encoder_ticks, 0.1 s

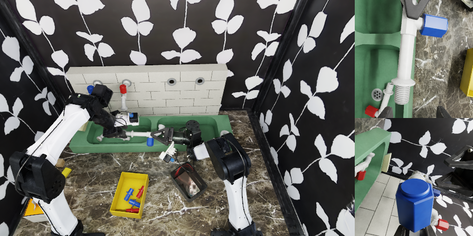R joints 25 121 60 61 -60 -110, 390 25 181, 13 99 2, -35 3 94, 21. L joints -16 103 105 -73 19 70, 370 144 234, 19 -40 -90, -98 -7 -18, 44. Camera -143 -71 889, 67 -1 -74, -1 -100 0
2334,3422,2736,2746,1371,796,21,1865,3225,3240,1217,2267,2844,44

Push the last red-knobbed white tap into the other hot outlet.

2299,3394,2718,2768,1355,837,0,1908,3236,3194,1282,2246,2897,44
